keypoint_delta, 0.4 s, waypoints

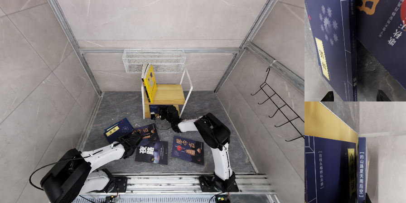R 54 706 531, -50 28 82, 1 -94 33, 8. L -206 749 281, -46 72 52, 47 70 -55, 52. Camera 801, 0 76 65, 100 0 0

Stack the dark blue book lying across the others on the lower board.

R499503502487483498487497492 L500500500502503498498497502
